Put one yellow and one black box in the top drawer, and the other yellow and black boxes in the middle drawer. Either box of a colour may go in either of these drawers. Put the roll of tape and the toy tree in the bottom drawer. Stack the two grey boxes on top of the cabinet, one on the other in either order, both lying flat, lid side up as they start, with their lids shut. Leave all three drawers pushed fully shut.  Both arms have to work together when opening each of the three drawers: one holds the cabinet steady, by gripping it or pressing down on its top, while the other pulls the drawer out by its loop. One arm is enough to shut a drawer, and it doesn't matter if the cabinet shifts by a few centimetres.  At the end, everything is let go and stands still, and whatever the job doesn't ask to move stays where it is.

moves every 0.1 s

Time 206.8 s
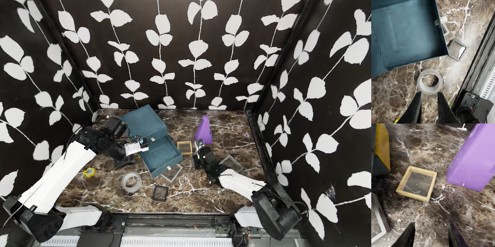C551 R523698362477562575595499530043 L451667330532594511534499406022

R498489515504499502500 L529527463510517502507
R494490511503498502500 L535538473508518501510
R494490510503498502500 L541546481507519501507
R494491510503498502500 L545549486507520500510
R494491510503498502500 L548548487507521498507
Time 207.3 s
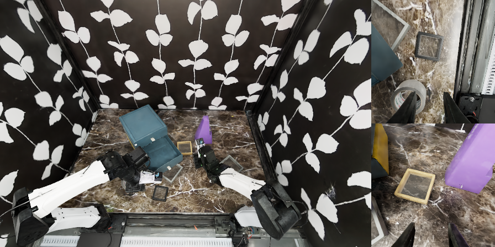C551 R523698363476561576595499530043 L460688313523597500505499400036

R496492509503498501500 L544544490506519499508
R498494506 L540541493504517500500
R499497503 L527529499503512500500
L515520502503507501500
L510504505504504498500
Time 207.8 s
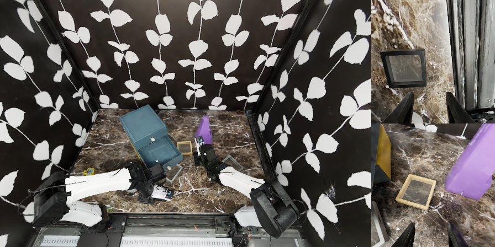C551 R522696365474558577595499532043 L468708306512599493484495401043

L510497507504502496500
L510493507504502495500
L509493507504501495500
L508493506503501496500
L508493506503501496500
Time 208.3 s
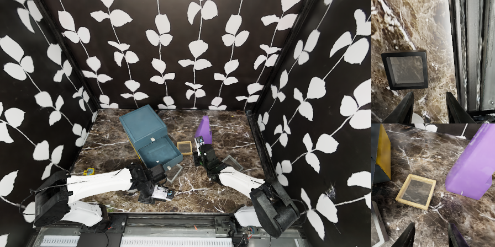C551 R522696365474558577595499532043 L469709306512599494483496401043

L508493505503501496500
L507493505503501497500
L506494504502501497500
L505494503502500497500
L504494502
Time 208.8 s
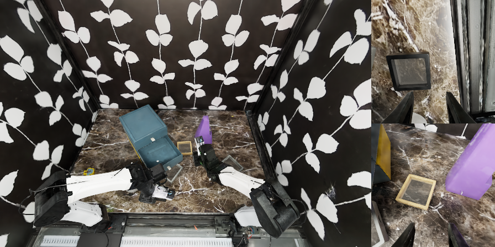C551 R522696365474558577595499532043 L470708307514599496482498402043

L503495502
L502498501
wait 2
L499501499
L499501499
L499501499
L510514501500496500500
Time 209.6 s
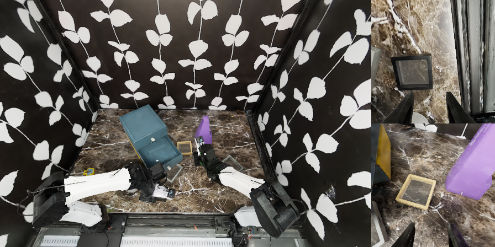C551 R522696365474558577595499532043 L471707308516599497482500402043

L522527502500493498500
L519536502499493499500
L510539502499495499500
L500532501500497500500
L497526500
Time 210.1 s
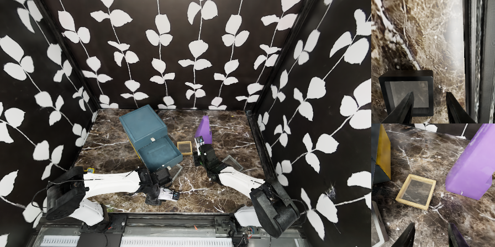C551 R522696365474558577595499532043 L475717307516599497486499401043

L497519500
L496516500
L493514499
L490514497499500500500
L486516496499500501494
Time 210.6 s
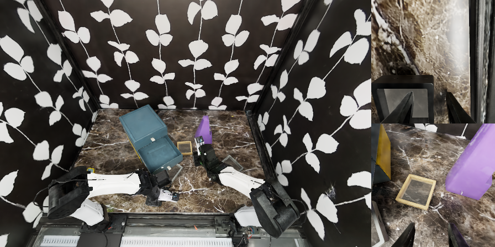C551 R522696365474558577595499532043 L475721307518598498486500401043

L485517495499499501494
L485516495499500502474
L482518492497500503477
L481518489496500505485
L479518488495500507500
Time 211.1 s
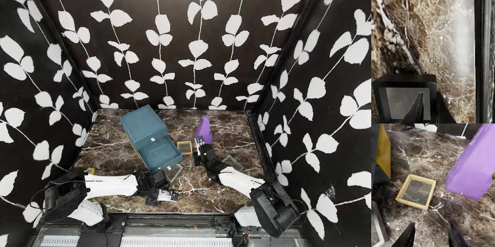C551 R522696365474558577595499532043 L475722308523597501487504401016

L478517489495500509484
L477515488494500510485
L479508490495500511494
L481501491495500511494
L482491491495500512494
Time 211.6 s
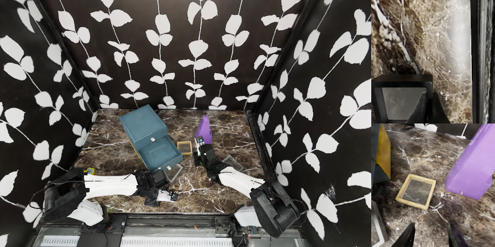C551 R522696365475558577595499532043 L474721307520598499487502401007

L485482493496500511494
L497477498498500505494
L504475502499499501494
L502484501
L499491499
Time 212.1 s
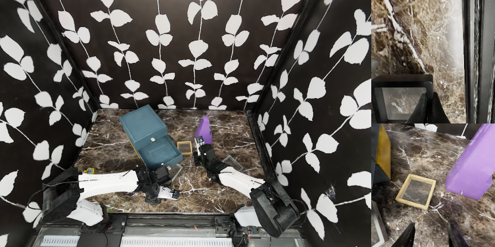C551 R522696365475558577595499532043 L475713308517599498486501401007

L495498497
L495499497
L497499498
L497499498
L498499499
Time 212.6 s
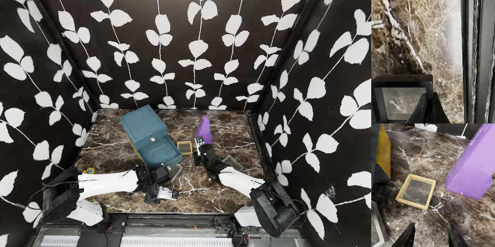C551 R522696365475558577595499532043 L474713308515599498487500401007

hold
hold
hold
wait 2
L495482491499494503494
L489465483499489506494
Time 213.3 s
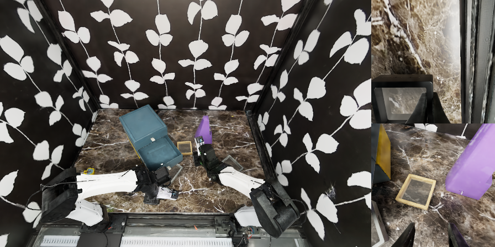C551 R522696365475558577595499532043 L474711306514599497489499401007

L490445476500485506494
L490437473501482507494
L493444482500482508494
L496454492499483510494
L502466513499487508494
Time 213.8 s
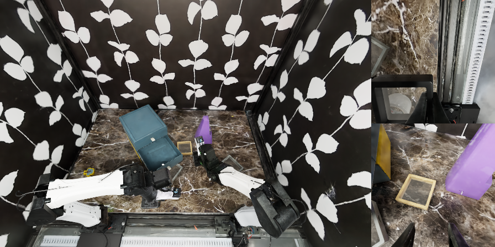C551 R522696365475558577595499532043 L478685299516599499504499400007

L508474528499491506494
L507483550499491504494
L504487566499490503494
L497494573500489502494
L493500573500490502494
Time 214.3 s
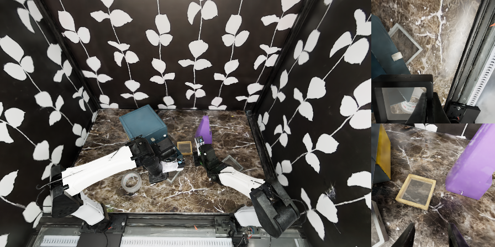C551 R522696365475558577595499532043 L480677323515599503525499403007

R501512507492506498500 L491505569500491500494
R502523514484513495500 L493508568501492499494
R500531520476517494500 L493515561501493498494
R501534518473520493500 L494521554502494498494
R496528514475518494500 L497530539502497497494
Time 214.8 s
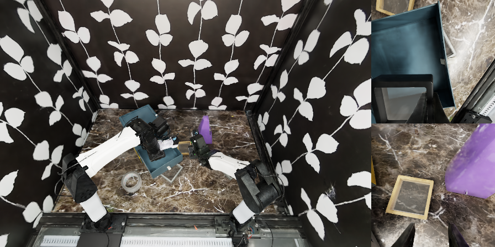C551 R519702375487574566598501519044 L475680347515599506541500409007

R491522511478517495500 L501536528503499497494
R492511507486511496500 L502543515502502498494
R493503504493506497500 L502547507
R498502496496503497500 L501542504500502499494
R500504494497502497500 L499537503500502500494
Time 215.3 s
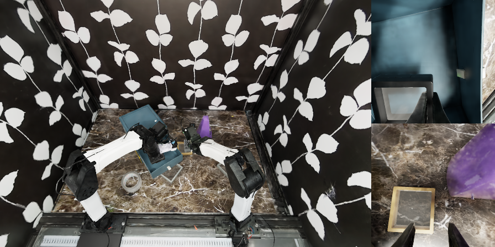C551 R515703382493581558600502509044 L473693349515599506542499409007

R501506494497502497500 L499526503500501500494
R501507494498501497500 L499520502500501501494
R500505495 L499514503
R500504495 L499512503
R500505496 L499511502
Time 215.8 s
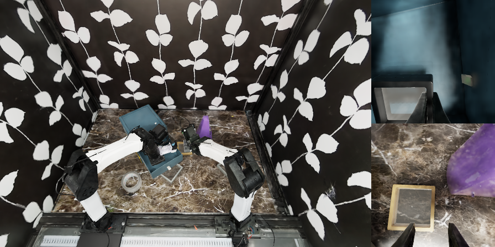C551 R515704381495582557600500508044 L473697349515599506542499409007

R502504497 L498512502
R502503498 L498512501
R502502499 L498512501
R501502499 L498510501
L498507502
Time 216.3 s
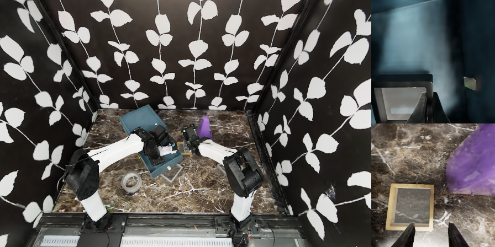C551 R515704380496582557600499508044 L473699349514599505542499409007

L499504502
hold
hold
hold
hold
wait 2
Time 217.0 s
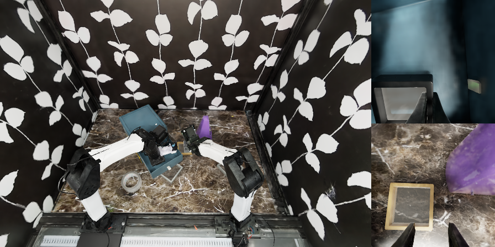C551 R516705380497583556600499508044 L473700349514599505541499409007

hold
hold
hold
R496509514502500502500 L500500500499500500529
R493519528503501503500 L500500500499500500529
R495531525502501502500 L500500500500500500521
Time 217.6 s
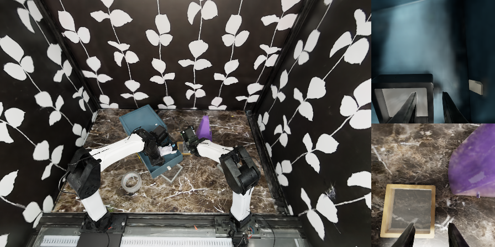C551 R515711382497583555600499507044 L473701349514599505541499409034

R496532518
R497518512503500503500 L497484497499500500500
R497512508503500503500 L494470493498500501500
R498508506502500502500 L493455493499498500500
R500508504 L492447493500497499500
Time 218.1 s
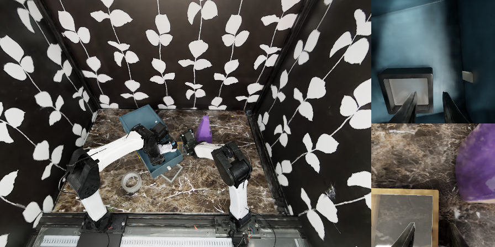C551 R514720384497583556600499507044 L472694349513599504541498409034

R501509500502500502500 L490444491501494497500
R503512496 L488444490501492495500
R506517492500500501494 L488456482503490493500
R509523486498500499494 L489469474505489492500
R511526483495500497474 L486484456505488492500
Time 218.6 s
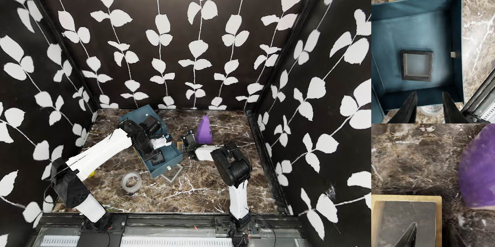C551 R513720386493578563600504507039 L469679347517598510548500412034

R513528480493500496477 L483495445505486492500
R516528479490500494486 L480505439506486490500
R515528478489499494500 L477509440507485488500
R514526477487499493484 L478519451507488490500
R514523477486499493485 L481525462505491492500
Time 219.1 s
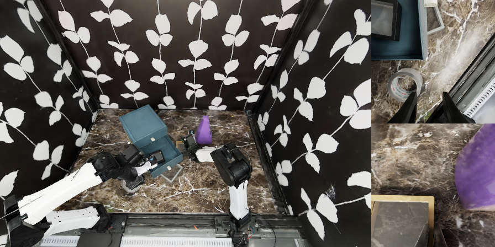C551 R513720387493574566600504505007 L457684318524596516557499418034

R512515479485498493494 L489525479503495496500
R511507483485499493495 L494521488501498498500
R510500483485498493495 L501509498
R509495483486498494495 L503502501502499497500
R507486487489498495495 L504498503502499497500
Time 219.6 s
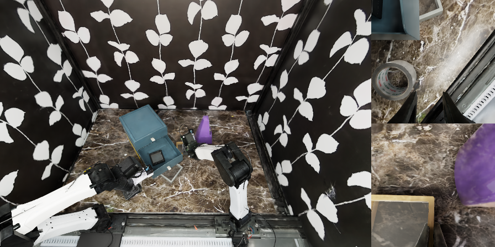C551 R514719385496580560600501506007 L453691313524596516558499419034

R505477492491499497495 L504497502502499497500
R502475498495499498495 L503497502502499497500
R500472503499499500495 L503498501502499498500
R499474505 L502498501
R498475507503499503495
